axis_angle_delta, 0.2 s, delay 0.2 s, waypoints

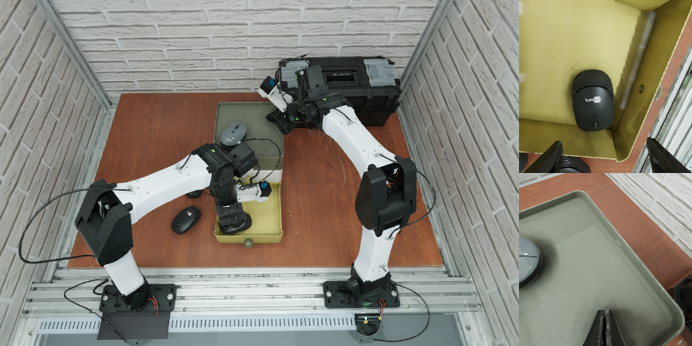R 455 -70 222, 43 62 -65, 84 -55 3, 0. L 203 42 110, -9 -11 -99, -96 -24 12, 74. Camera -141 -39 908, 51 1 -86, -1 -100 -2

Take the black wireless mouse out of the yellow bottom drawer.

right position: -0.7 0.6 -1.2; rotation: 0.07 0.92 0.39 3.2
left position: 1.5 0.0 0.4; rotation: -0.02 -0.95 0.30 3.5; gripper: 7.5
